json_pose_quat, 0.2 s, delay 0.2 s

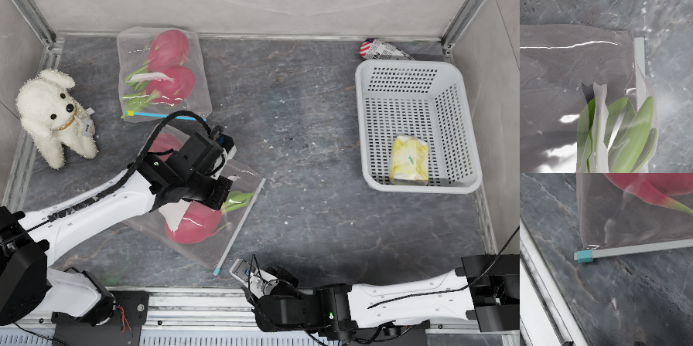R 52 -21 57, 39 60 -70, 84 -54 1, 35. L 245 48 87, 21 -38 -90, -46 -85 25, 2. Camera -49 -31 909, 38 0 -92, 1 -100 1
{"right": {"position": [0.052, -0.021, 0.057], "rotation": [0.184, -0.807, -0.443, -0.344], "gripper": 0.035}, "left": {"position": [0.245, 0.048, 0.087], "rotation": [0.165, 0.951, -0.215, 0.149], "gripper": 0.002}}

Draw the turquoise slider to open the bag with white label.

{"right": {"position": [0.048, -0.011, 0.061], "rotation": [0.225, -0.766, -0.484, -0.358]}, "left": {"gripper": 0.000}}
